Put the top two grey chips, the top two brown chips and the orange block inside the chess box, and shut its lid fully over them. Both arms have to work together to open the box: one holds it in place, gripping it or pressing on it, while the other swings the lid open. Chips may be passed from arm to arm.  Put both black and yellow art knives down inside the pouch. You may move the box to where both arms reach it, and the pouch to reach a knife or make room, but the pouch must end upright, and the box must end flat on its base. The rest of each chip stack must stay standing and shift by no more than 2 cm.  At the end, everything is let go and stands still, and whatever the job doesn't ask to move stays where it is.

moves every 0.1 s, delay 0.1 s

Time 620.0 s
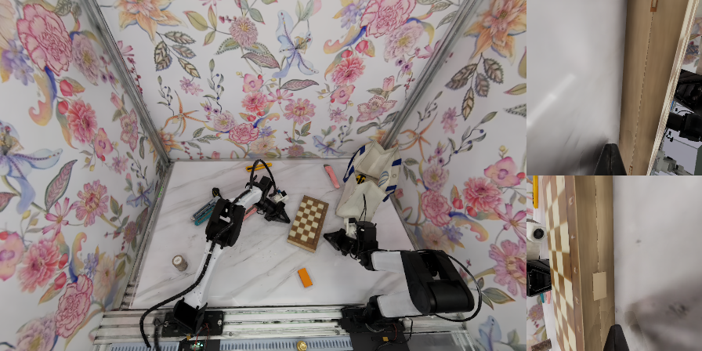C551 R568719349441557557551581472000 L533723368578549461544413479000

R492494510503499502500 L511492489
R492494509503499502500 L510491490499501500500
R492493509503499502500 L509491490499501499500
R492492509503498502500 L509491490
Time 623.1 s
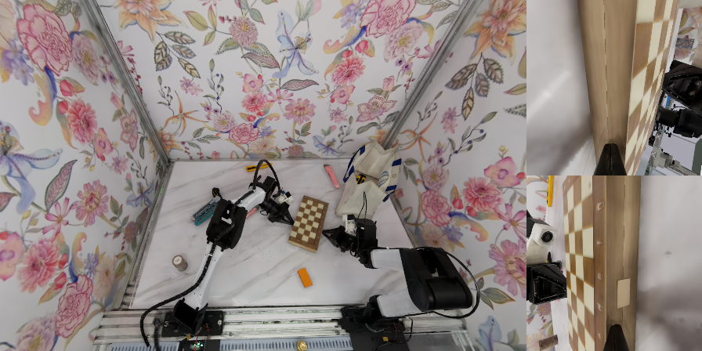C551 R567716352438552558549584477000 L536720364578547459542412479000

R498507499497503498500 L502507503501498502500
R497505499498502499500 L503506502
R495503499498500500500 L505506500
R493502499 L506506497501500501500
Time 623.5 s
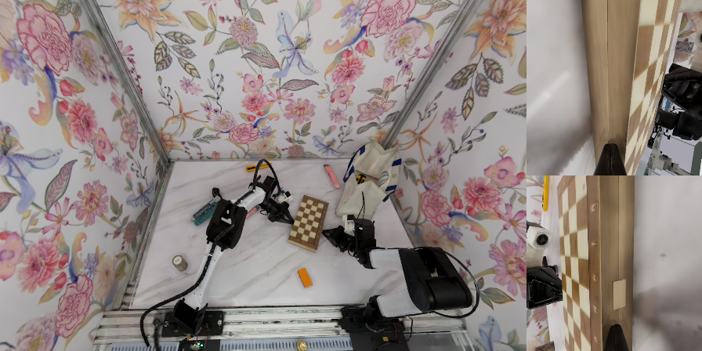C551 R567717352441554559550583475000 L536720365578548460543412480000

R492501499499498501500 L508506495
R491499499500497502500 L509505494501502500500
R491499499500497502500 L509505494
R491499499500497502500 L509505494
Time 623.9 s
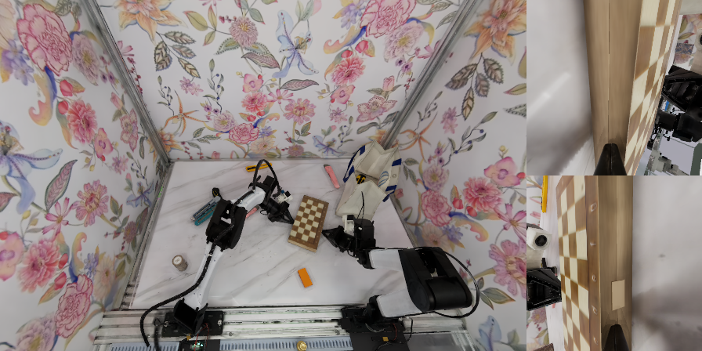C551 R567717352441554560551582475000 L536720365578548460544412481000

R492499499500497502500 L509505494
R492499499500497502500 L509505494
R492499499500497502500 L509505494
R491499499500497502500 L509505494
R491499499500497502500 L509505494
R492499499500497502500 L509505494
R501502495499498501500 L500508500501501501500
R508504493498499501500 L493510504502500501500
R513506490498500500500 L488511507
R513507489 L486512508501499502500
R511508489497501499500 L487512508500499503500
R507509489496501498500 L490512507500498503500
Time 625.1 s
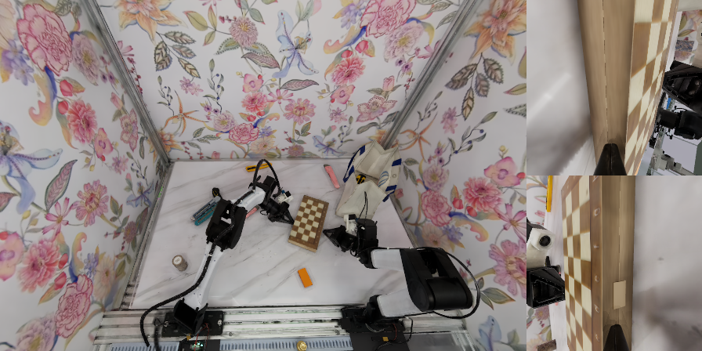C551 R569716352439552560549584477000 L536719365578548460542412478000

R506510489495501498500 L490512507500498503500
R507511490495502498500 L490514507500498503500
R504512491495502498500 L493514506500498503500
R501511494495502498500 L495514505500498503500
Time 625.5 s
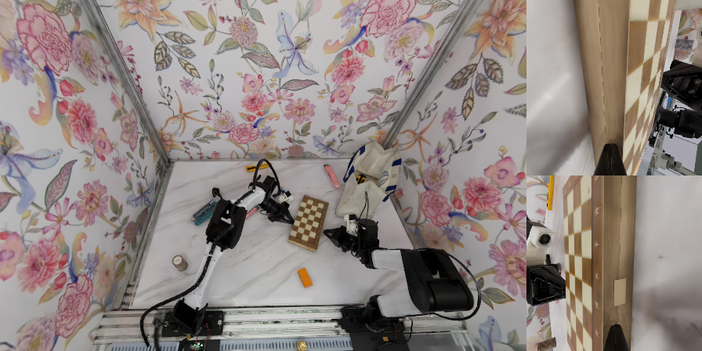C551 R569716352439553559550584477000 L536719365578548459542412478000

R497508498496502499500 L498513503500498503500
R496506501497502499500 L501513502500498503500
R495505502498502499500 L502513500499498503500
R496504504498503499500 L502513499498498503500
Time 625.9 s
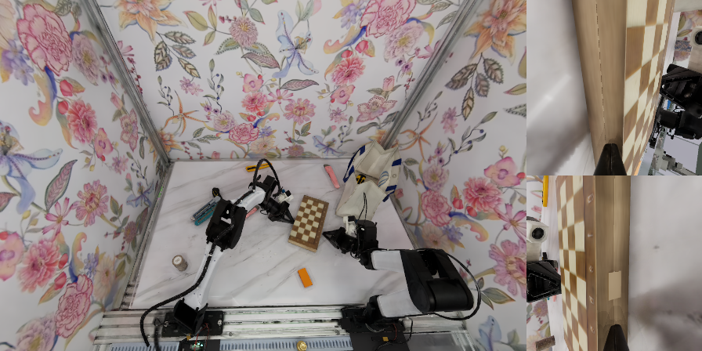C551 R567717350438554557550583476000 L537719365579547460542412477000

R497504505499503499500 L502513499498498503500
R498503505 L502512498499499503500
R496501505 L503512496
R495499505500500501500 L504512495
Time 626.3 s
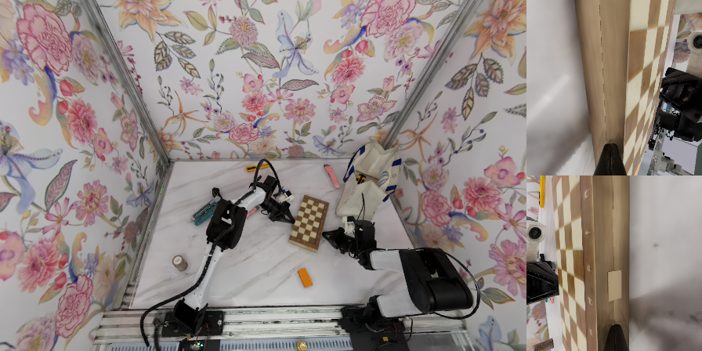C551 R567718351440555558551582474000 L537719365579547461542412478000

R494498505 L504512495499500502500
R494498505 L504510495
R494498505 L504510494
R494498505 L504510494
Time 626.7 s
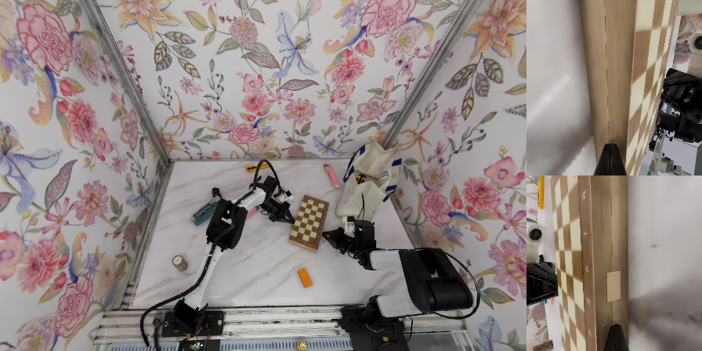C551 R567718351440555558551582474000 L537720366579548461542412478000

R494498505 L504510494
R494498505 L504509494
R494498505 L504509494
R494497504 L504508495
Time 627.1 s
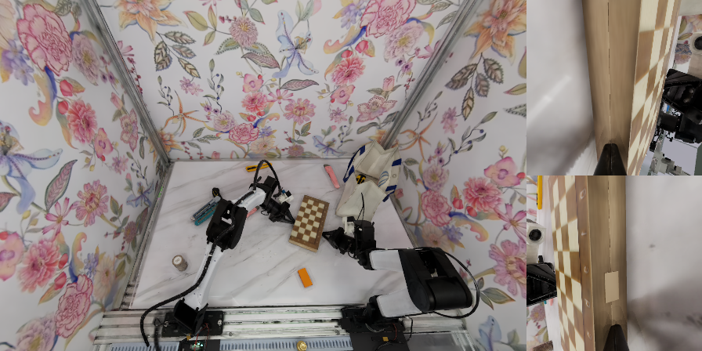C551 R567718351441556558550582473000 L537721366579548461543412479000

R495496504 L504506494
R495496503 L504506494
R495496503 L504505494
R496496503 L502508496
R498495502501499500500 L501510497499500502500
R498492502 L501510497
R498489502 L501510497
